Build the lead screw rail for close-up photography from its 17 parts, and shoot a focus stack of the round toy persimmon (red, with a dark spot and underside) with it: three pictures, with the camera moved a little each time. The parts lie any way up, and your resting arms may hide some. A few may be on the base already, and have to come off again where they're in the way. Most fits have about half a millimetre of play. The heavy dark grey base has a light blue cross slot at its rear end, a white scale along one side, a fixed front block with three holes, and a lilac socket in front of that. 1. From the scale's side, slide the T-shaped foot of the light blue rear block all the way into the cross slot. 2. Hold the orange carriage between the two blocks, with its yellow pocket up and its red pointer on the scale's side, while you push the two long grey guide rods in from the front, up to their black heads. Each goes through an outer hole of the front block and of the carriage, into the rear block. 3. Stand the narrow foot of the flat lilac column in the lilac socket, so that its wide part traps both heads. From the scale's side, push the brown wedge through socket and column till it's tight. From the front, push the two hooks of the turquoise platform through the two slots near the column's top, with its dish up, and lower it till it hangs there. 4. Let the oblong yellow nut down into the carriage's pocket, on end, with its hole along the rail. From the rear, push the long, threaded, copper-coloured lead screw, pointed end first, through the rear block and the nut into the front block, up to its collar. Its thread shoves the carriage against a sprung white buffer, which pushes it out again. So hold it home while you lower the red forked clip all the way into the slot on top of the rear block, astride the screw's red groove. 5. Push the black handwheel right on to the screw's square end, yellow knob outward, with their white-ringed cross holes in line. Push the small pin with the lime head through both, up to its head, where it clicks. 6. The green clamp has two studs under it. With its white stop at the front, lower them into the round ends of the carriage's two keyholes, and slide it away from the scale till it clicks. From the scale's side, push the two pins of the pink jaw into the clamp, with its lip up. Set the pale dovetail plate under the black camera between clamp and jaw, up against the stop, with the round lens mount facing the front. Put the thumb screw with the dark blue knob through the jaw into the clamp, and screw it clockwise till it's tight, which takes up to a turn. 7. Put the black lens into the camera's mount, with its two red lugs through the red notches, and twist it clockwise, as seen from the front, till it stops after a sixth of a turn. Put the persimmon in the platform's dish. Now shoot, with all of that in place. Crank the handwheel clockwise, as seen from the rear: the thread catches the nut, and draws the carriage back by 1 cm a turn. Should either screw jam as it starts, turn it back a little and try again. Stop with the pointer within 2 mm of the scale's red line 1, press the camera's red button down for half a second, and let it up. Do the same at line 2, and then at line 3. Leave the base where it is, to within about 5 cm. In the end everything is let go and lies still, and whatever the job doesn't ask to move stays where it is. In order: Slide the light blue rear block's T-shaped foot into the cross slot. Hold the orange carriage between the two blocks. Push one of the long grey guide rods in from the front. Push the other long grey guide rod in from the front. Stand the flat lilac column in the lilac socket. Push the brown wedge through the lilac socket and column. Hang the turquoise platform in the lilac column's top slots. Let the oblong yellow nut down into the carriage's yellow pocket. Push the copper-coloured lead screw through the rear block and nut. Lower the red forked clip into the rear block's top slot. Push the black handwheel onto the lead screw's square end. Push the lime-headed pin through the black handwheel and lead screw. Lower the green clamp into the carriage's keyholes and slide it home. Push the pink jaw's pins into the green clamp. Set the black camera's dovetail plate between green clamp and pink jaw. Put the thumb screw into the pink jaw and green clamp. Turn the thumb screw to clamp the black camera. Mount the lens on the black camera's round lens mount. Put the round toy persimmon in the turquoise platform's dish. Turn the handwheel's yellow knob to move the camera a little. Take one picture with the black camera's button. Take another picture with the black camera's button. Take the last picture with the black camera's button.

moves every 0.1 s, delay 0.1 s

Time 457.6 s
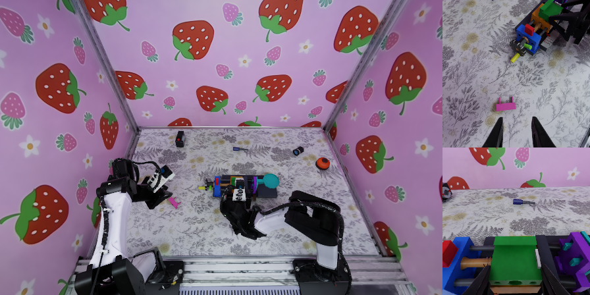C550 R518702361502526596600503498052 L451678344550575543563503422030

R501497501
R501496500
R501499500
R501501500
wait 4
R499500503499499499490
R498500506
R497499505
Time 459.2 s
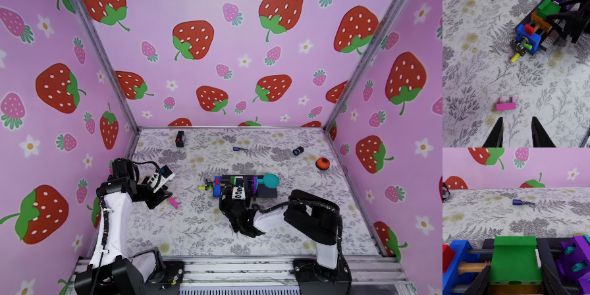C550 R518702363503527596600501497052 L451678344550575543563503422030

R498496512502500502490
R499495514502500503490
R500494516502501504490
R500493515502501503490
R501491514502501503490
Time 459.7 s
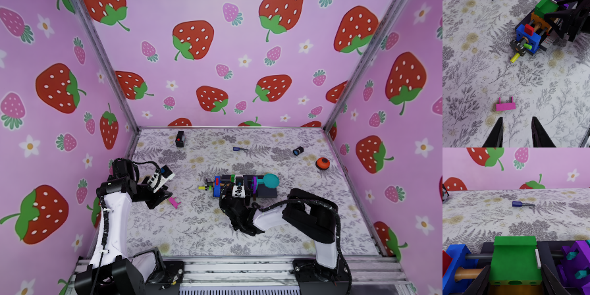C550 R518702365503526596600501497052 L451678344550575543563503422030

R501490516503502504490
R504491514502502504490
R506491513502503504490
R506491512502503504490
R506491513502503504490
R504493510502502504490
R503494508501501503490
R502496506
R501498504500500502490
R500499502500499502490
R499501500499498501490
R497502498499497501490
R496504495498497500490
R496505494498496500490
R498503496498497500490
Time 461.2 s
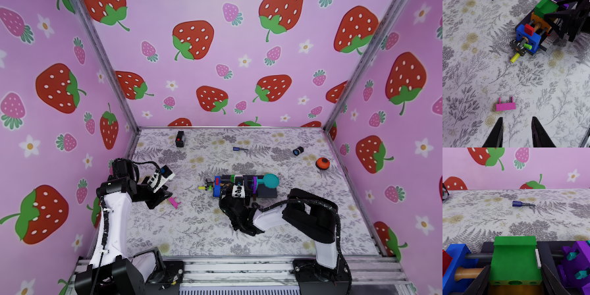C550 R518702365503526596600501497052 L451678344550575543563503422030

R501500499499499500490
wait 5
R500500499499499500514
R500500499499499500512
R500501499499499500511
R500497500
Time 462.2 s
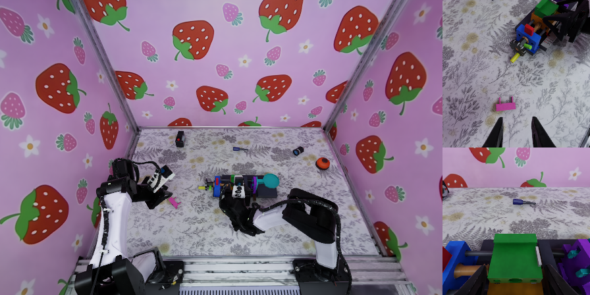C550 R518703364502528596600500498063 L451678344550575543563503422030

R500496500
R500496501
R500496501
R500497501
R500497501
R500497501
R500497501
R500498500
R500498500
hold
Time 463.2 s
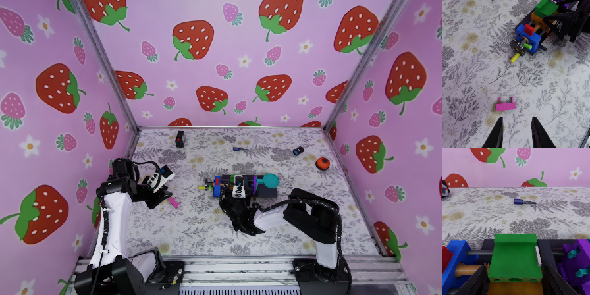C550 R518702364501528596600501498063 L451678344550575543563503422030

hold
hold
R501496492 L493513502500499499539
R502494484 L486526504501498499539
R502494482 L486528504501498499520
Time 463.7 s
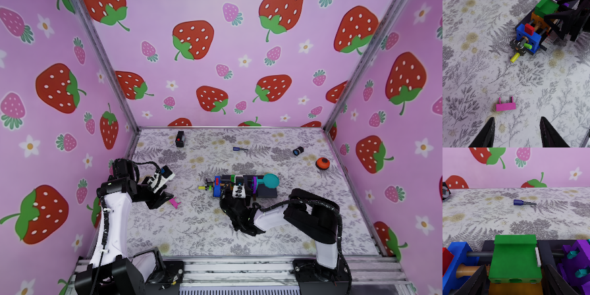C550 R518700362501527596600503498063 L449683343550575542564500423068

R503494481499501498500 L484529505503498498500
R506495483498501496500 L484528506505499498500
R509494482497501495500 L482534505505498498500
R508497486497501495500 L488524505505500499500
R517494499494500492500 L491522505507500499500
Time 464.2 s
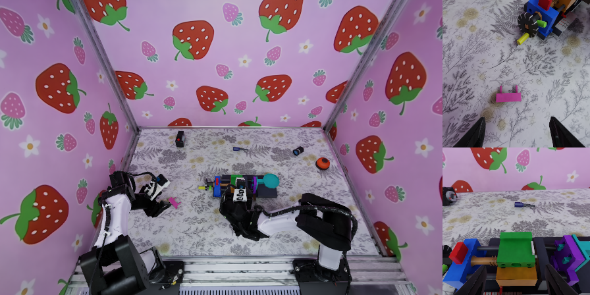C550 R518695357500527596600504499063 L443696343550575543568497426068

R526492511492498488500 L492523505508499499500
R531486517489496487500 L491531502506498498500
R524492515490496488500 L493523502505499498500
R522497511488493486500 L498517507505500499500
R523501510486490484500 L503514510506500500500
